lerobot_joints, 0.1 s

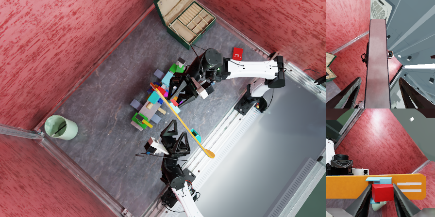R joints 39 91 91 20 -56 -30, 244 78 490, -11 98 18, 70 -5 71, 42. L joints -23 43 21 67 31 -87, 177 130 412, 35 -72 60, -69 23 69, 77. Camera 149 255 1323, 13 -16 -98, -77 -64 0
{"right_j1.pos": 39.5, "right_j2.pos": 90.9, "right_j3.pos": 90.8, "right_j4.pos": 19.8, "right_j5.pos": -55.7, "right_j6.pos": -29.5, "right_grip.pos": 46, "left_j1.pos": -22.9, "left_j2.pos": 43.2, "left_j3.pos": 20.8, "left_j4.pos": 67.3, "left_j5.pos": 31.1, "left_j6.pos": -86.7, "left_grip.pos": 85}

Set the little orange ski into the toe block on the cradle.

{"right_j1.pos": 39.5, "right_j2.pos": 90.9, "right_j3.pos": 91.0, "right_j4.pos": 19.9, "right_j5.pos": -55.8, "right_j6.pos": -29.5, "right_grip.pos": 0, "left_j1.pos": -23.1, "left_j2.pos": 43.3, "left_j3.pos": 21.1, "left_j4.pos": 66.9, "left_j5.pos": 30.9, "left_j6.pos": -86.4, "left_grip.pos": 87}
